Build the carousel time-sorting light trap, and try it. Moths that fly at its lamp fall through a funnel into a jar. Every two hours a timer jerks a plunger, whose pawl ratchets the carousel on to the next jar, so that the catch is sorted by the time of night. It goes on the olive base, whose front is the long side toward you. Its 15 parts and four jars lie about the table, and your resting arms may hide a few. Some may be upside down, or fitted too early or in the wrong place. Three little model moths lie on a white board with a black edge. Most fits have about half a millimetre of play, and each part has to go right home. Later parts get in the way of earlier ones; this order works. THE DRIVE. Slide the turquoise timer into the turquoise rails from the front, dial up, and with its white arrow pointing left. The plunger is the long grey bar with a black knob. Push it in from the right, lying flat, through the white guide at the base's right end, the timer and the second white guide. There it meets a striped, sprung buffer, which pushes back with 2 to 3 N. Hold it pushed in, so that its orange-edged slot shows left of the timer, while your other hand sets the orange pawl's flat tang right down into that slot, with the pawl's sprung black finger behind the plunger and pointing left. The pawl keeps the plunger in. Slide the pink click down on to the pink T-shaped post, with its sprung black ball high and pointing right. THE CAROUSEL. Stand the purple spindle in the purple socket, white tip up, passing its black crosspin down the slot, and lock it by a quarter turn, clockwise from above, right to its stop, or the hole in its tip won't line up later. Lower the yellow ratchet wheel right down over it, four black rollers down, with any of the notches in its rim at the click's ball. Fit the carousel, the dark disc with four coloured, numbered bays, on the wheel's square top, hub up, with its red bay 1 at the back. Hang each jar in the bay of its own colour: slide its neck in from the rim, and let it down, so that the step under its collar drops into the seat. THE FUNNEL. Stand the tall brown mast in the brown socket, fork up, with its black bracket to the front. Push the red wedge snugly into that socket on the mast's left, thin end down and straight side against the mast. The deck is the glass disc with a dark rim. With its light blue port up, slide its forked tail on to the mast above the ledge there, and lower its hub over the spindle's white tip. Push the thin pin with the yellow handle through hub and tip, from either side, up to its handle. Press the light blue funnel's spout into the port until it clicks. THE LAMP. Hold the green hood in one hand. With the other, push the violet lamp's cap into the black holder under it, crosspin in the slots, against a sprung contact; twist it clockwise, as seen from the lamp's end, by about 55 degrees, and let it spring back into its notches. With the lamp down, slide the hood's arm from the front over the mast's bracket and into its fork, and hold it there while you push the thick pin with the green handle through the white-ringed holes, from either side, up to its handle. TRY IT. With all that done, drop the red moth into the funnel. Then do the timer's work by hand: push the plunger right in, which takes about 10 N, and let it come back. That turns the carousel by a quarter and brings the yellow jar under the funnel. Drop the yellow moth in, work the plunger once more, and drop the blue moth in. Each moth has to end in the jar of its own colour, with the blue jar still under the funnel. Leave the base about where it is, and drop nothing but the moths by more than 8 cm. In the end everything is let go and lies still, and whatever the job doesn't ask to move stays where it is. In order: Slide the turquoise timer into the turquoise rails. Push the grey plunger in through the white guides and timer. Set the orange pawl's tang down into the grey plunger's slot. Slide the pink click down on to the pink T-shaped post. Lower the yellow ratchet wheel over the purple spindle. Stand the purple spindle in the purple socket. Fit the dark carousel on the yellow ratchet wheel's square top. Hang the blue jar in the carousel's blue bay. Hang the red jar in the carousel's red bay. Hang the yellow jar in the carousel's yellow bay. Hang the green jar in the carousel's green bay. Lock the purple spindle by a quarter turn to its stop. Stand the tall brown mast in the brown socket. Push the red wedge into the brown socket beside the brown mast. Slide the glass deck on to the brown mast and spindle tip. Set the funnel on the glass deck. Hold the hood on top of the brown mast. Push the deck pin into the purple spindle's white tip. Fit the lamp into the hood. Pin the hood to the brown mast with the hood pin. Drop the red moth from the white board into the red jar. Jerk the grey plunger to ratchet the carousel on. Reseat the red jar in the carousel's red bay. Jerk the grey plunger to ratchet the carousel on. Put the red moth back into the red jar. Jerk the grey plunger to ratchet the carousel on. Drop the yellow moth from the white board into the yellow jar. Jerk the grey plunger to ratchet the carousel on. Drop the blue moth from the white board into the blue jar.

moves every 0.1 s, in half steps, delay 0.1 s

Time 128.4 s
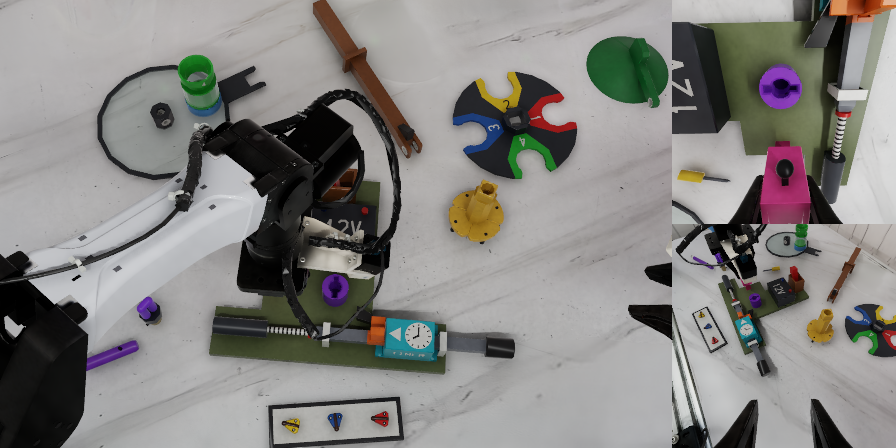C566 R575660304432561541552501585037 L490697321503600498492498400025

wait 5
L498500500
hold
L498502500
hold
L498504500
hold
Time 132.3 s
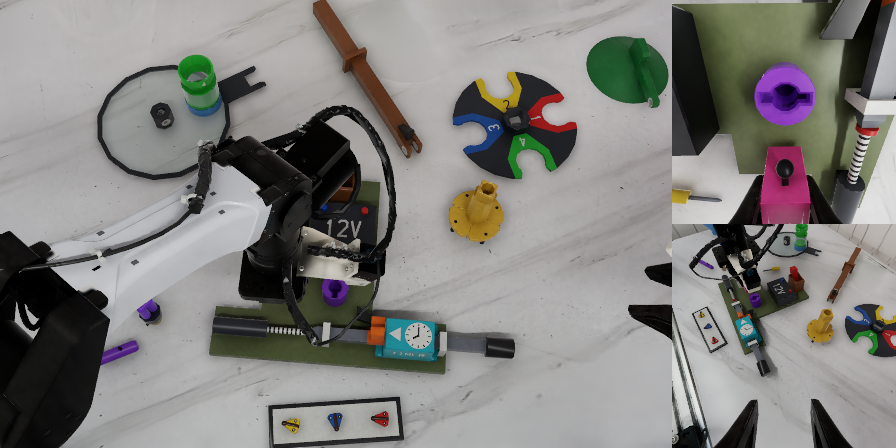C566 R575660304432561541552501585037 L490704322503600499493499400025

L502516502
L502510502
L500508500
L500500500
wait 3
L502500502502500500522
L502500502502500500522
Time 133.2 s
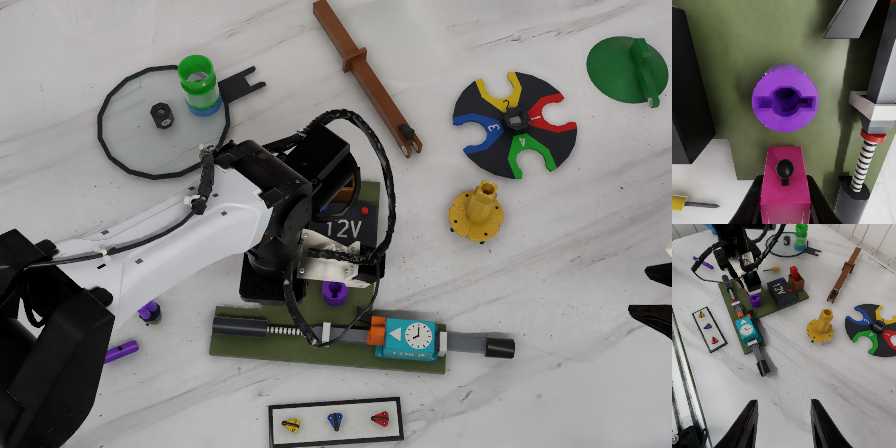C566 R575660304432561541552501585037 L490705322503600499493499400027

L502500502502500500519
hold
hold
hold
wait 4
R489512522495500491513 L500470498
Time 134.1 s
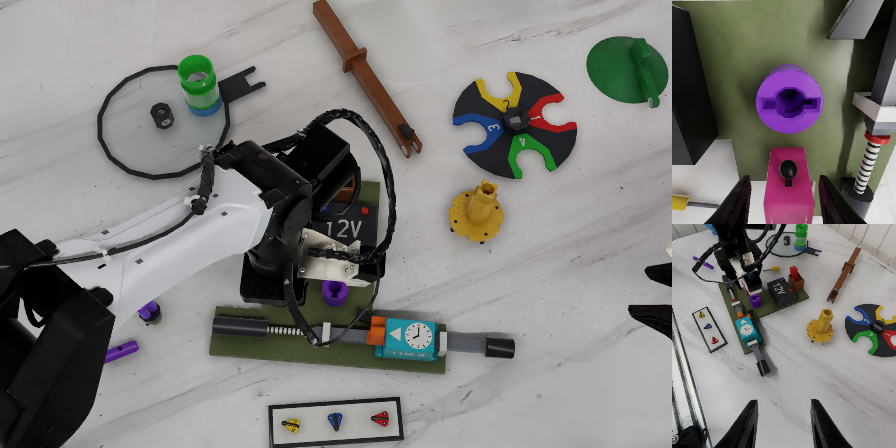C566 R575660304432561541552501585037 L490705322503600499493500400046

R476524544489500481513 L499440496498500500500
R472532558486500474507 L497410494498496498500
R481534569488508471500 L497390496499492496500
R499528563490514475500 L493402493499492496500
R500530571490516473500 L482422484495476497500
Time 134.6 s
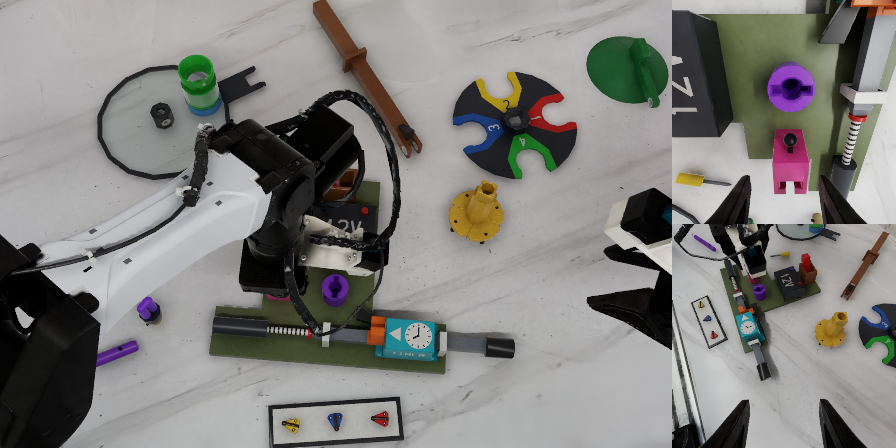C566 R567665311437572530545502589049 L490695323502600499494499400046

R495530577490514471500 L471444480494460497500
R484532585489510467500 L465458479493448495500
R484534589491510465500 L465464479495442493500
R486534589493512465500 L466470476495440493500
R486534589493512465500 L468476476495438493500
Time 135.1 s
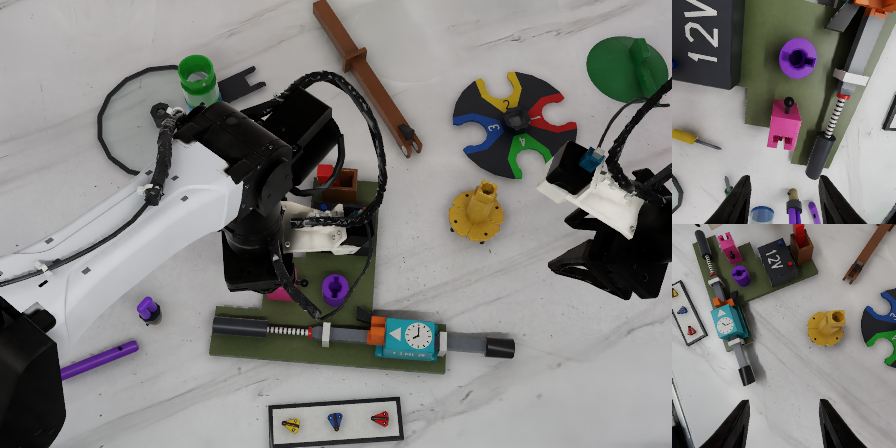C566 R561672323451585520544505589049 L484690320503600497520497402046

R484534587493510465500 L469478480495438491500
R484534587493510465500 L469480482497438490500
R483536583493508465500 L471478484497436490500
R483536579493508465500 L476480487499438490500
R486546561494508473500 L476480489499438490492
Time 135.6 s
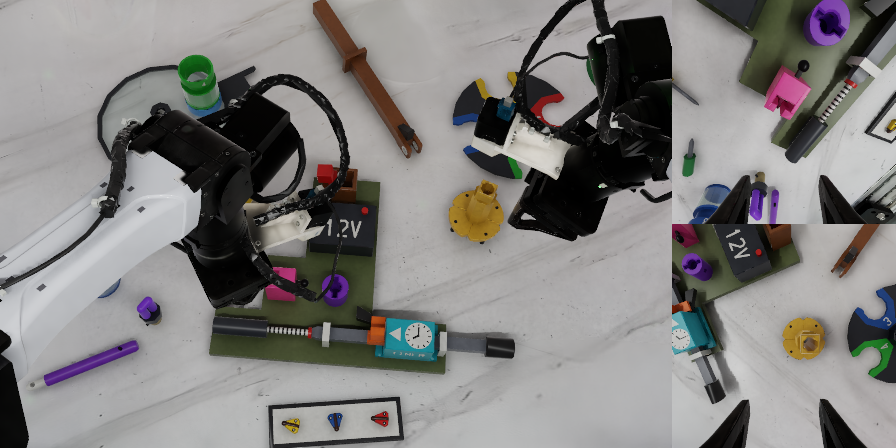C566 R554679339469594513545502589049 L478689317505600495553493415046

R492556542495508478500 L476482489501438490492
R503542520498508486500 L476482489501436490495
R506524515501506492500 L477482491501438490500
R508510513503504495500 L477482493501438490500
R506508511503504495500 L477482493499438490500
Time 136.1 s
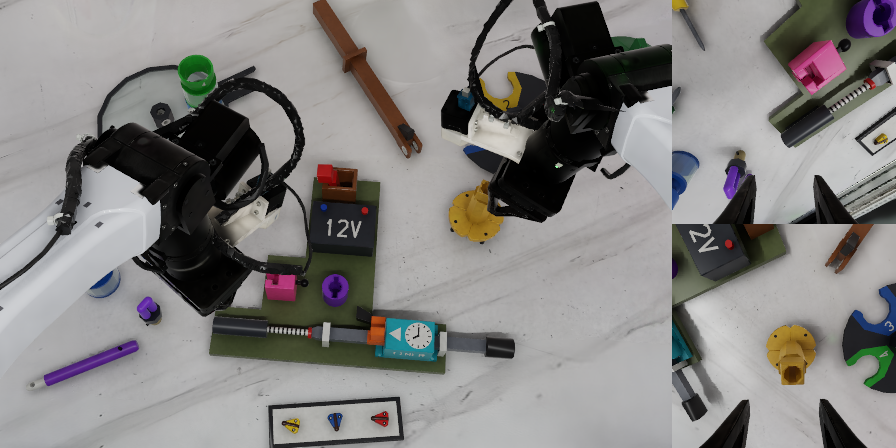C566 R552684342477597510546502589049 L472689314508600495579490439038

R506508511503504495500 L477484491499438490500
R506508511 L477484491499438490500
R503508508 L474484489499438490500
R503508504 L477484491499438492500
R502508500 L477484491499438492500
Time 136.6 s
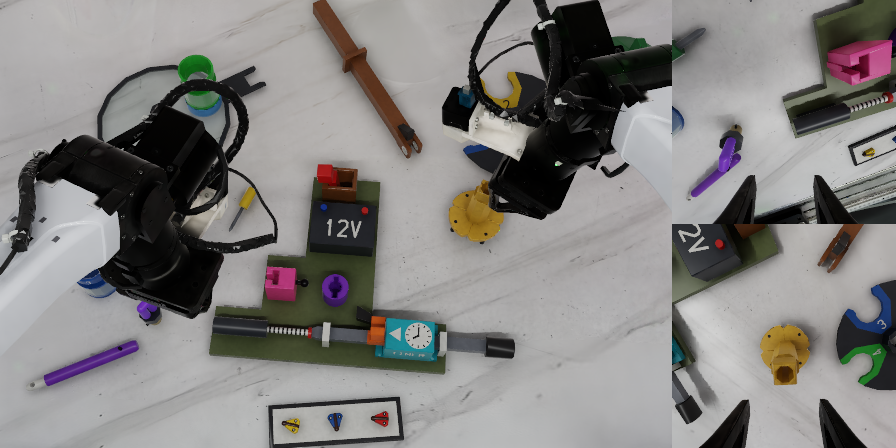C566 R553685344478597512548499588049 L466689312512599496595487472038

R500508498 L477486491499438492500
R499506496 L475486491499438492500
R500504498 L473486492499438492500
L475486491499438492500
L475488491497440492500
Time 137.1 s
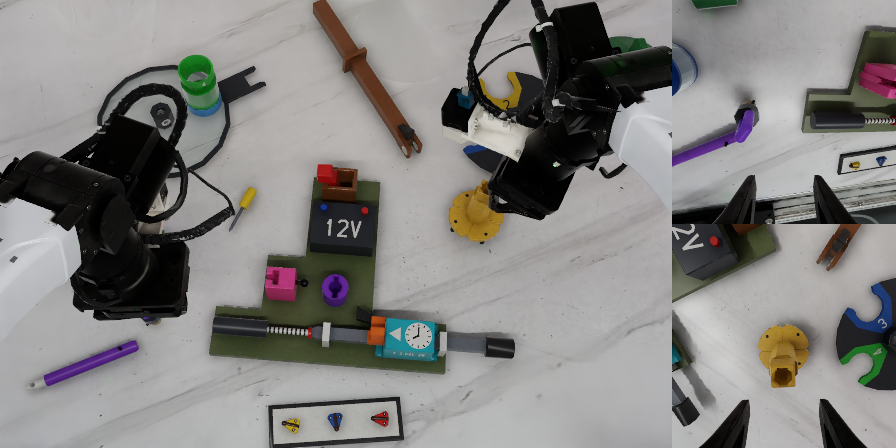C566 R553686343479597512548500588049 L460688310515599498599486508038

L475488491497440490500
L473488492497440490500
L472488490497440492500
L474488489497440492500
L474490489497440492500
